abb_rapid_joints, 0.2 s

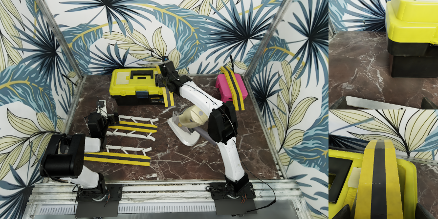R joints 34 128 118 -27 19 13, 546 0 191, 79 15 -59, 19 -98 0, 77. L joints 1 88 20 50 0 0, 388 308 99, 95 1 -32, 1 -100 0, 87. Camera -140 24 891, 56 -2 -83, -2 -100 1
T_ROB_R: MoveAbsJ [33.6,128.4,117.9,-26.8,19.0,13.2], vmax, fine, tool0;
T_ROB_R: g_MoveTo 76.9;
T_ROB_L: MoveAbsJ [0.7,88.0,19.9,50.2,-0.5,0.2], vmax, fine, tool0;
T_ROB_L: g_MoveTo 86.8;

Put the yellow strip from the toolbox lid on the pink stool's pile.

T_ROB_R: MoveAbsJ [33.6,128.6,118.0,-27.4,19.3,13.2], vmax, fine, tool0;
T_ROB_R: g_MoveTo 76.0;
